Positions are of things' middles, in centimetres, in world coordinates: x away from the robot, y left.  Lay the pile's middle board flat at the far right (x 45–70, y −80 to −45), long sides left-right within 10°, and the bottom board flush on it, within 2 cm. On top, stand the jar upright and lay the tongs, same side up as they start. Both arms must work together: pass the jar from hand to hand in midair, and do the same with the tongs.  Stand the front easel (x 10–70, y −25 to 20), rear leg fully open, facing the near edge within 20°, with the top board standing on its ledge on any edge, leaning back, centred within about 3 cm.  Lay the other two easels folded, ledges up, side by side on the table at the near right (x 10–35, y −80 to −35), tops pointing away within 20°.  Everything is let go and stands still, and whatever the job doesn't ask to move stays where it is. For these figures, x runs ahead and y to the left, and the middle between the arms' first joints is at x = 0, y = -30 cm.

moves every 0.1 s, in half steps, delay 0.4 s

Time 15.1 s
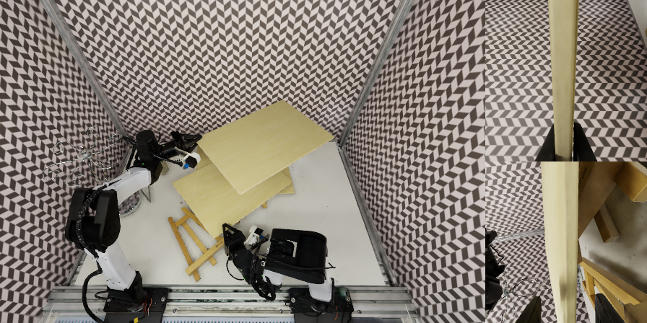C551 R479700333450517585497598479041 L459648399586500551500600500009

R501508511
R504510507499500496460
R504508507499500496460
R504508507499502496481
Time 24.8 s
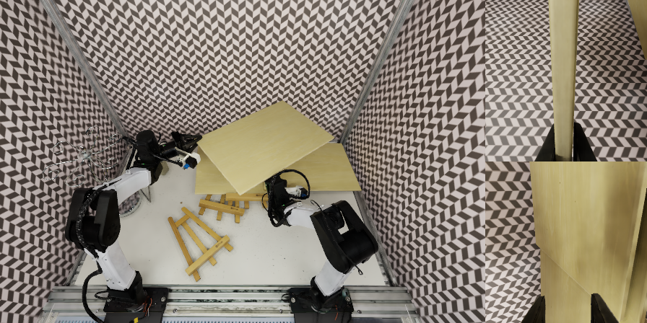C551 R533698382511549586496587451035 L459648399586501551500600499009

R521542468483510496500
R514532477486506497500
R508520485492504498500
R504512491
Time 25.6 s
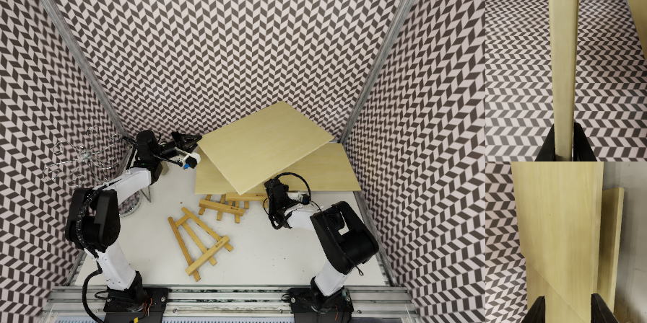C551 R536704378516556581495583444035 L459648399586501551500600499009

R475484502507478512500
R451468500512458526500
R460434479522442537500
R478400465530434545500
R498360458542432544500
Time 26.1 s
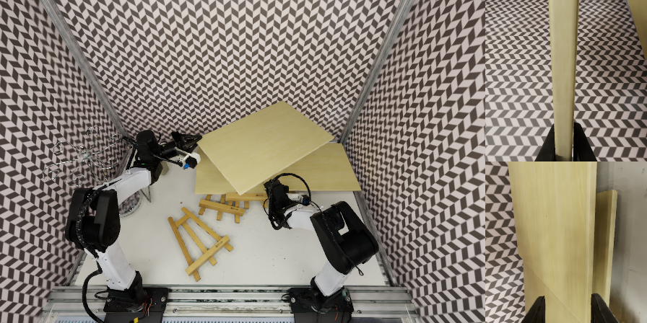C551 R536704377515556581495583444035 L459648399586501551500600499009

R498334458552428540500
R497328454559428528505
R504336445561430518505
R505356448559436505500
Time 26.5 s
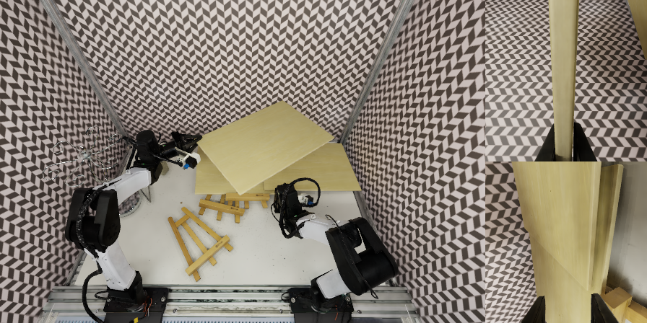C551 R537695371487548587490586450035 L459648399586501551500600499009

R506370454554442497500
R495390472548450492500
R489396487542456488500
R482406497536464489500
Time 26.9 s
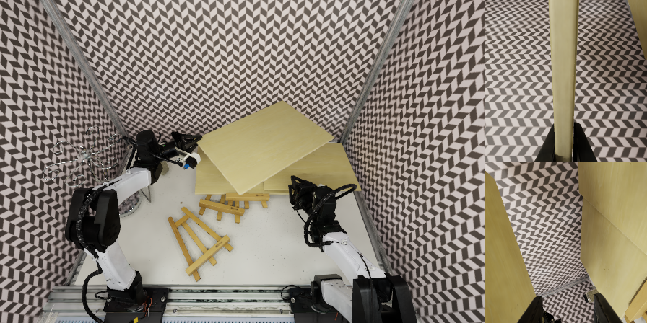C551 R545669366463519591486596475039 L459648399586501551500600499009

R483422504530472489500
R485448502523480491500
R490464499518486492500
R494470500516490494500
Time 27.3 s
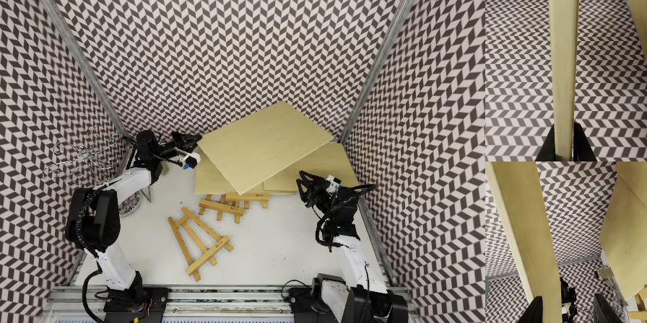C551 R547658364448506585490599487039 L459648399586501551500600499009

R496470499516492494500
R498470501514492493500
R498472501514494493500
R498474501512494495500
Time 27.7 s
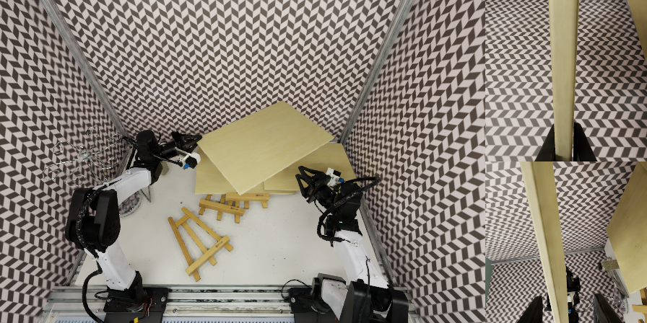C551 R545655364444503583492599490039 L459648399586501551500600499009

R498482500509496496500
R500492500
hold
hold
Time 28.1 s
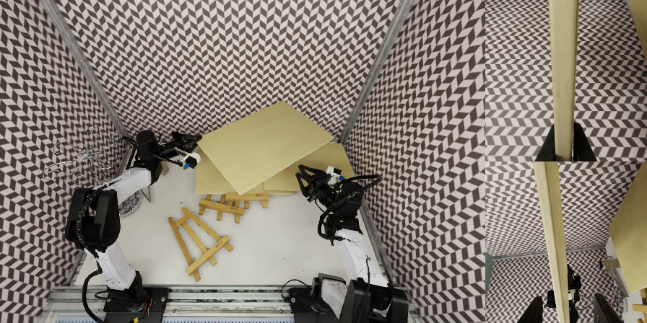C551 R545652364442501581494600494039 L459648399586501551500600499009

hold
hold
R501496511500506500500
R501492521502510500500
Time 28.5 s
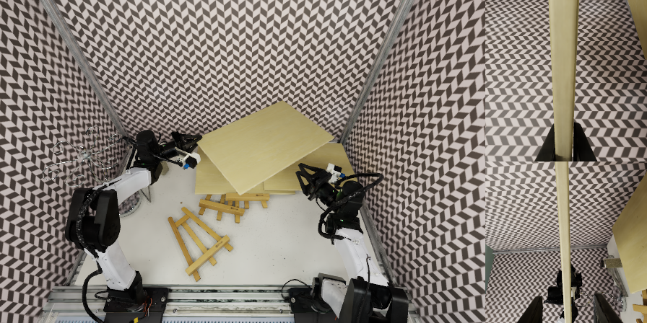C551 R545651364441499581495600497039 L459648399586501551500600499009

R489494536502508500500
R476498545
R466500551500502500500
R465498549
R470496544502502500500
R475498535
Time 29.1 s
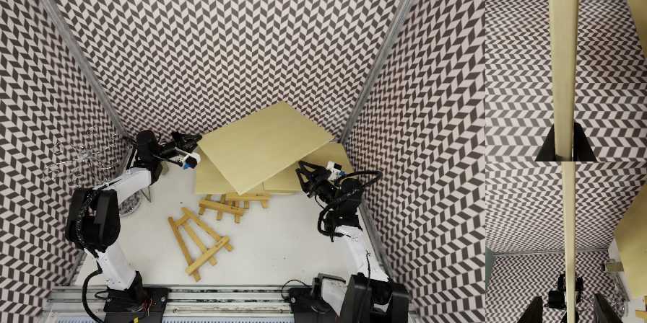C551 R543651368442499581495600497039 L459648399586501551500600499009

R483498525
R487498517500502500500
R493496511
R496498507
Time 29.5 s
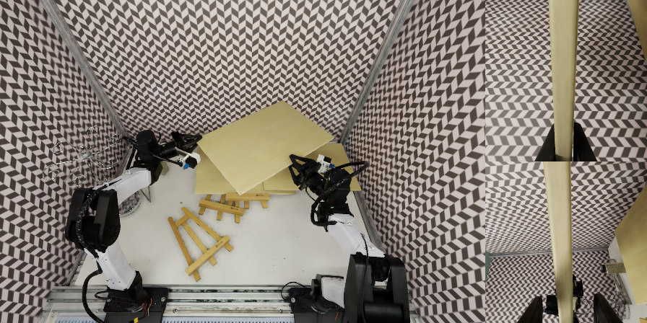C551 R538651375440500580495600496039 L459648399586501551500600499009

R495502503500502500461
R495506503498502500461
R495506503498502501481
R496504501497502503492
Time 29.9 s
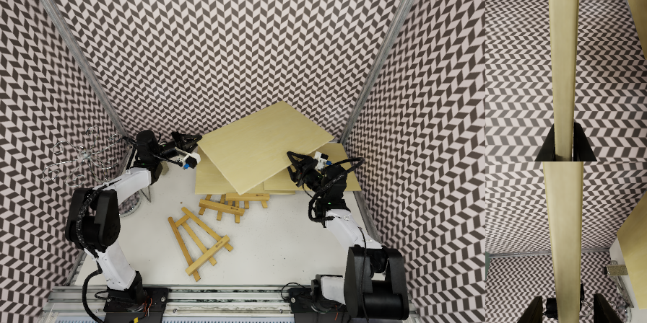C551 R537650377440499580495600497039 L459648399586501551500600499009

R496504501497502503492
R498502501497502503492
hold
hold
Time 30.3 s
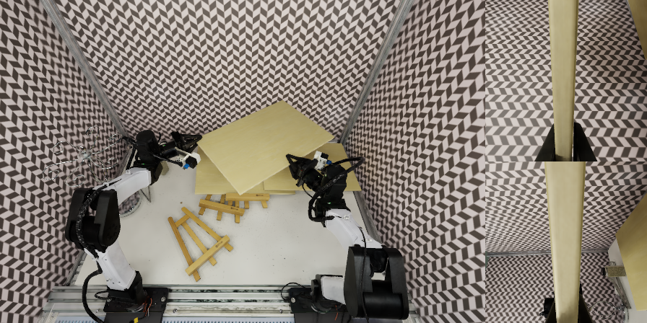C551 R536651377441500580497600498008 L459648399586501551500600499009

hold
hold
L502500499500500500533
L502500499500500500533
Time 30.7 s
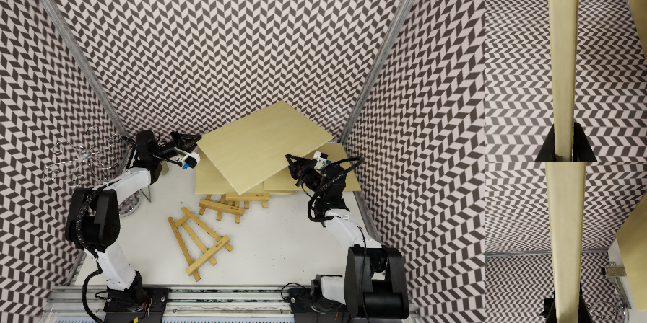C551 R536651377441500580497600498008 L458648399586501551500600499009

L502504500500500502524
R503482497511500497492 L497520505
R503478497516500494492 L495522505495500503500
R503478497516500494492 L495522505495500503500
R503478497516498494492 L495520505
R501478496514498493492 L497520505
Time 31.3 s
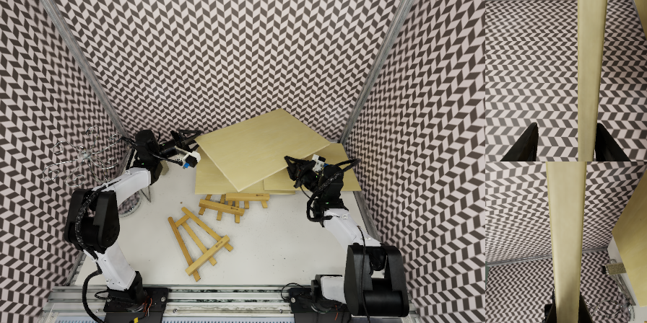C551 R536654378442504581492599489008 L459646398586498551501600501040

R501480490511492497492 L499518504
R502482484509486498492 L499516504
R531474485510492502492 L499514504
R554464489511498505492 L499514504
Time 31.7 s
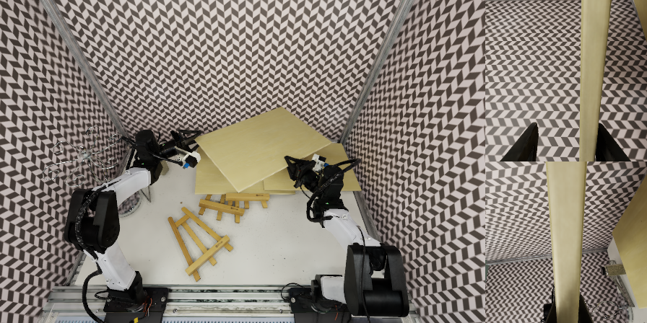C551 R536653378442502581494600493008 L459646398586499551501600502040

R562438483520506509492 L499512504
R560416476527510515492 L499510504
R535388453539510518492 L500510502
R516368436548508521492 L500504502
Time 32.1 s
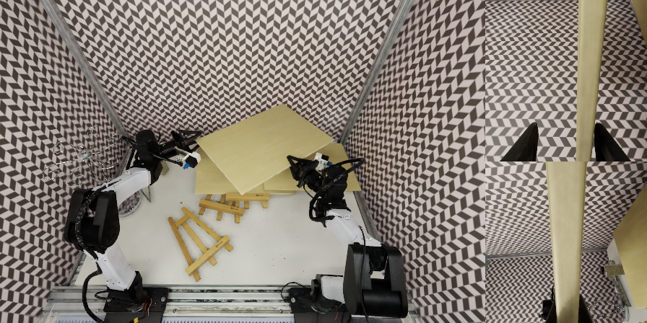C551 R540652377441500581495600496008 L459647398586499551500600501040

R507358425554510522492 L496504499480502489500
R511356426556512525492 L495506497462502478500
R518362428553516526492 L487524495441502466500
R524368432550518529492 L481540495426502458500
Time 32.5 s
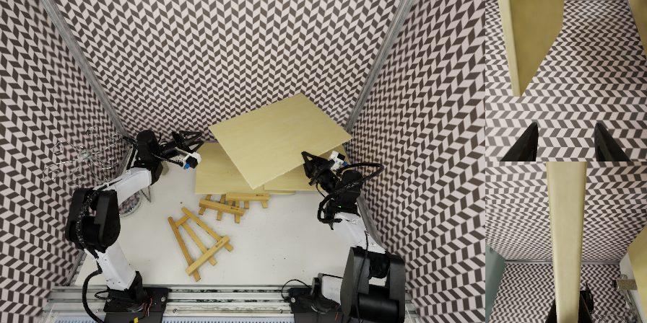C551 R549641373448485584490599511008 L459648398586500551500600500040

R526374432548520531492 L475558494415500453500
R530376433548520531492 L470564494410498450500
R531378434546520530492 L469562492408496449500
R535376435545520532492 L467558492408496448500
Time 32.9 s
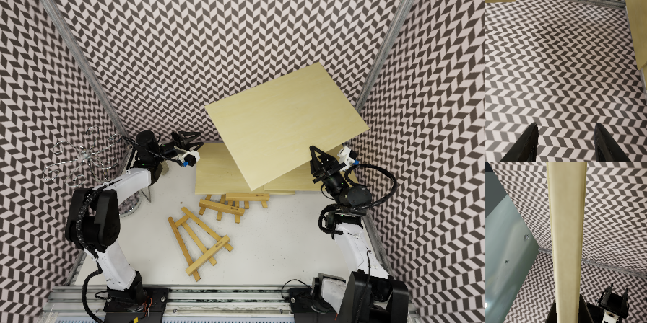C551 R550621362454458578486590540008 L458650398587501550512597478040

R536370433545520532492 L470554490408494448500
R537362427548520531492 L471554491409494446500
R539360421550522529492 L476552490411494446500
R539364419548524529492 L480550491411494446500
